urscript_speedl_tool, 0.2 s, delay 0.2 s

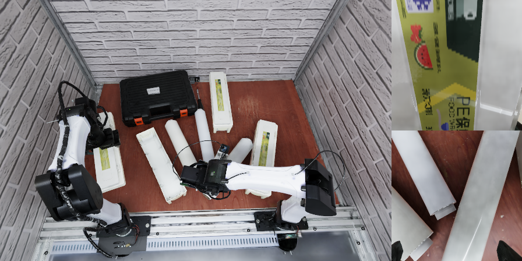R 84 756 269, 13 85 52, 94 6 -34, 97. L -347 735 355, -3 100 5, 94 1 34, 88. Camera 878, 1 86 51, 100 -1 0

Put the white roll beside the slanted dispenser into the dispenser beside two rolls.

speedl(in_tool([0.048, 0.025, 0.020, -0.20, -0.13, 0.20]), a=5) # right
rq_move(0) # right
speedl(in_tool([0.000, 0.000, 0.000, 0.00, 0.00, 0.00]), a=5) # left
rq_move(132) # left
